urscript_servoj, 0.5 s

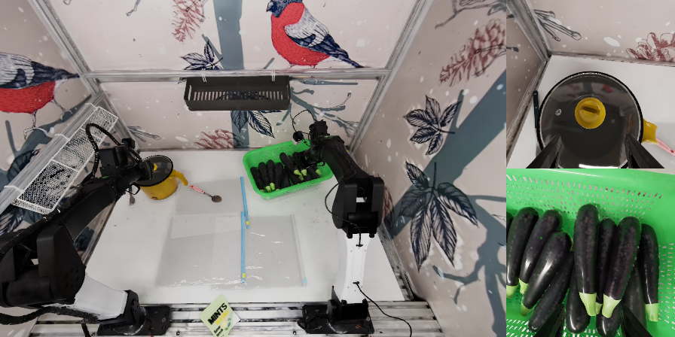R joints 2 127 112 -47 -10 -21, 542 -259 125, 45 20 -87, 42 -91 1, 48. L joints 8 92 65 -9 1 0, 465 364 197, 80 10 -60, 13 -99 0, 60. Camera -52 -58 795, 64 0 -77, -1 -100 -1
servoj([0.0344, 2.2204, 1.9612, -0.8250, -0.1824, -0.3646]) # right
rq_move(121) # right
servoj([0.1402, 1.6022, 1.1358, -0.1616, 0.0132, -0.0057]) # left
rq_move(89) # left

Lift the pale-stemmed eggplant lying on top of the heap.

servoj([0.0372, 2.2362, 1.9769, -0.8407, -0.1991, -0.3776]) # right
rq_move(120) # right
rq_move(91) # left
